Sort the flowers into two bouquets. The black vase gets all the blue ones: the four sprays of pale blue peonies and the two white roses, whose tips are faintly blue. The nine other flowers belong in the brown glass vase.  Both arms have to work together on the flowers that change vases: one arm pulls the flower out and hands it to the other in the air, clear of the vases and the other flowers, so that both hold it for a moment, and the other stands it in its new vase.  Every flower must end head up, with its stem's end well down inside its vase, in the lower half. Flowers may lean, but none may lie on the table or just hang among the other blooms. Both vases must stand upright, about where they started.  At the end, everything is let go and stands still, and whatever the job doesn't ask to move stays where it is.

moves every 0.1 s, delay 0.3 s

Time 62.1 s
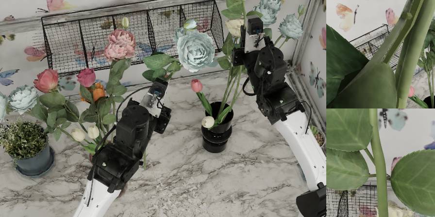C554 R554732482481494598598493519003 L499735431530512595592524468005

R496503504 L506496487501505493500
R497502502 L506497487501505493500
L506498487501505494500
L506498487500505494500
L505495488501504494500
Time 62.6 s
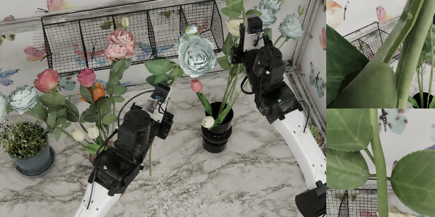C554 R554731483481492598598494518003 L502738429534513593591521464005

L504492489502503494500
L503491490502503494500
L502490491502502494500
L501490491502502494500
L501490491502502495500
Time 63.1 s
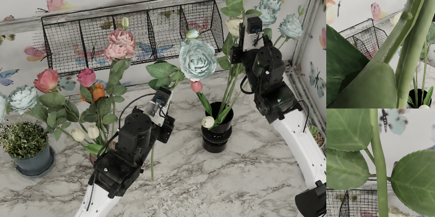C554 R553731483481492598598495518003 L503740428536515592590520461005

L501491492502502495500
L501494495501501497500
L501498498
L502502501
L501503502
